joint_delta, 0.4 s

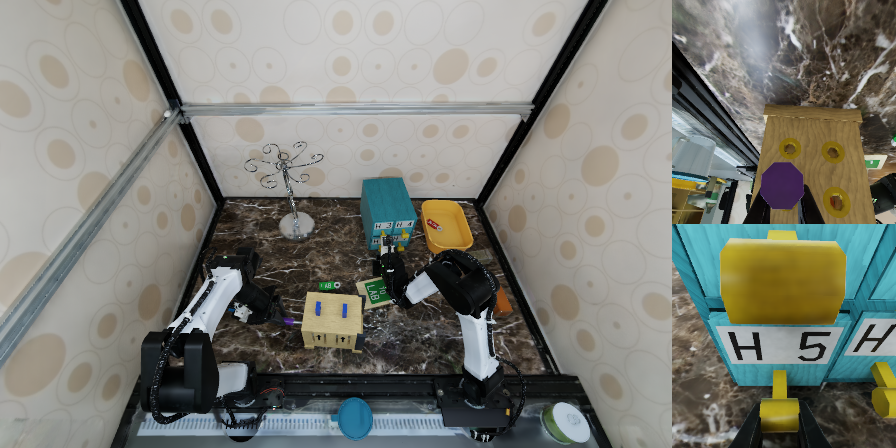R joints 33 122 46 51 26 11, 443 -103 30, 92 8 -39, 9 -100 1, 22. L joints -2 74 50 -74 31 -85, 161 217 119, -13 -51 -85, 99 -9 -10, 17. Camera -137 68 883, 65 0 -76, 0 -100 1

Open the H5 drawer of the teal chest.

R553416398418560562496 L500500500500500500483
